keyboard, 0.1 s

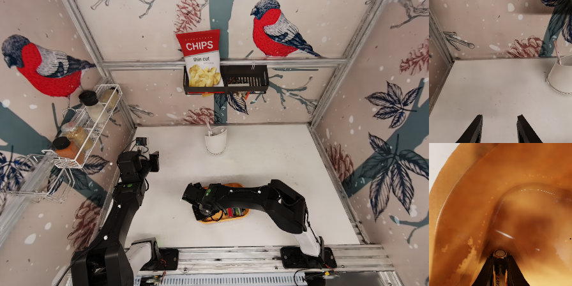R -57 839 284, -18 98 12, 91 11 41, 13. L -274 644 472, 5 39 92, 100 -1 -5, 37. Camera 858, -1 77 63, 100 1 0

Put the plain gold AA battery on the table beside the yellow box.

R> a2 r22 w1 x6
